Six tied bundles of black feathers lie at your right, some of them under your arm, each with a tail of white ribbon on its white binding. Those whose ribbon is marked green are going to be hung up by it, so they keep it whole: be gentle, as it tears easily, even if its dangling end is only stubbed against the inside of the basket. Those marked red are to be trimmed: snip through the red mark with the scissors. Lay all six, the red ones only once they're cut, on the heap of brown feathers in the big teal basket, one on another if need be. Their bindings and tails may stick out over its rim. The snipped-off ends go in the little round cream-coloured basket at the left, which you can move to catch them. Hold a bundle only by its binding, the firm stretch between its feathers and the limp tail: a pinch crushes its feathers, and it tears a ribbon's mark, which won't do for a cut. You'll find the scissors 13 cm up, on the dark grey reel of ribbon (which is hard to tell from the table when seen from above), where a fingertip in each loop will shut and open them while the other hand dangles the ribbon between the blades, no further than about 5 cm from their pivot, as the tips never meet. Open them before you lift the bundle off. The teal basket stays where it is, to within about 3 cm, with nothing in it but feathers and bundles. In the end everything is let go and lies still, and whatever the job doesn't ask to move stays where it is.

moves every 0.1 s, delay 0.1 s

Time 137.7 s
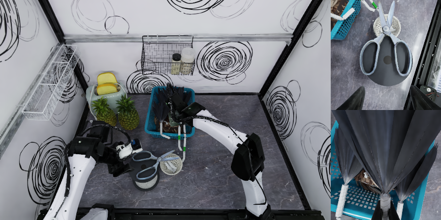C551 R516692391491582557598498518010 L466682329550585517533499405066

R498489502503501502491
R500490501
R500492500
R501494499
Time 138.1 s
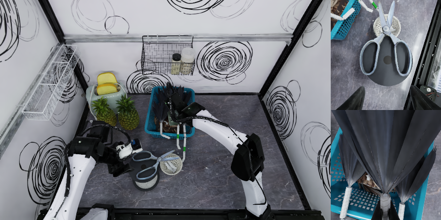C551 R515690392491580559599499517010 L466682329550585517533499405066

R501495499
R501496499
R501496499
R501496499
R501496499
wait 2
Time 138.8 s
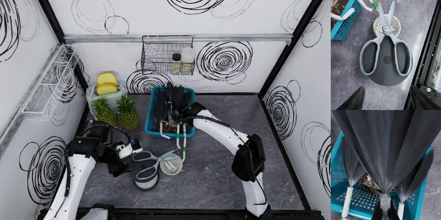C551 R515689392490580560599499517010 L466682329550585517533499405066

R500502499
R500502499
R500502499
R500502499
R500502499
R500502499
R500502499
hold
R500508498
R500513497498500500491
R500524495496500499491
R499530493496501499491
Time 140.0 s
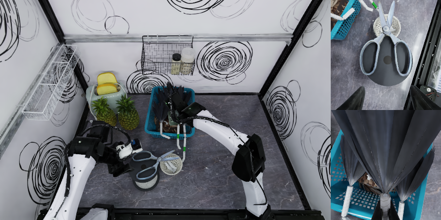C551 R516691391491580559599498517010 L466682329550585517533499405066

R497529494496501500491
R496527494495501501491
R496523497496501502491
R497524497495501501491
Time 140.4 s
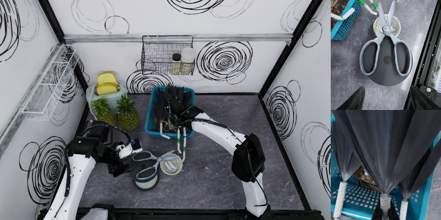C551 R516696389492582557599498517010 L466682329550585517533499405066

R497527496494501500491
R497525496494501500491
R497527496494501500491
R498530495493500499491
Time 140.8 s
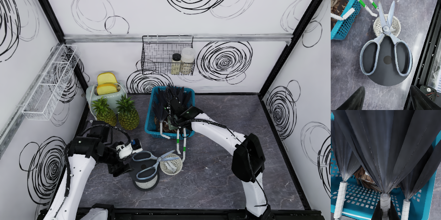C551 R515697389492583556599499516010 L466682329550585517533499405066

R498533495493500499491
R498534495492500498491
R498532496493500498519
R498529497494500498519
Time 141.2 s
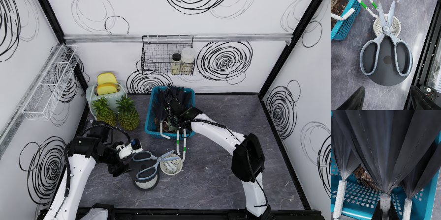C551 R515699388492584554599500516013 L466682329550585517533499405066

R498528497494500498515
R498527497494500498500
R498527497494500498500
R499523497495500499500
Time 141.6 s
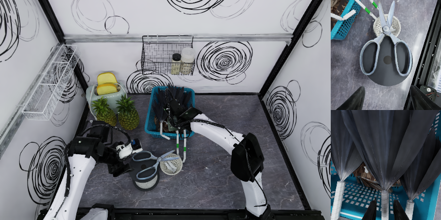C551 R515702388492585552599499515027 L466682329550585517533499405066

R500514497497500499500
R500505498
hold
hold
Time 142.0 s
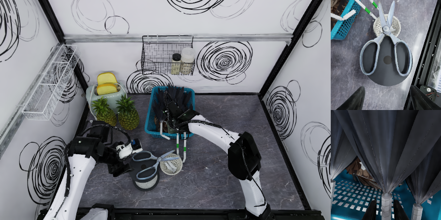C551 R515705387493587550599499515027 L466682329550585517533499405066

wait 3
R501493500
R501487500
R505470498
R508454496
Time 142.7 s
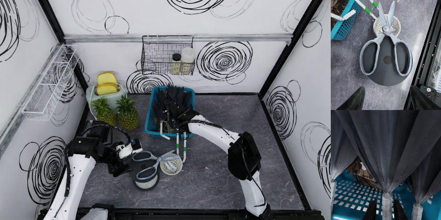C551 R515704387493587549599499515027 L466682329550585517533499405066

R518451491
R529455484
R535462480
R532465482
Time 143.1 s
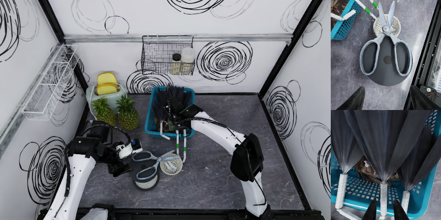C551 R518694383493587549599499515027 L466682329550585517533499405066

R527470488
R522477491
R519482491
R516484492
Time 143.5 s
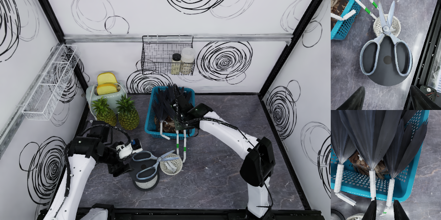C551 R523690381493587549599499515027 L466682329550585517533499405066

R515482493
R515480494
R516479494
R517479493
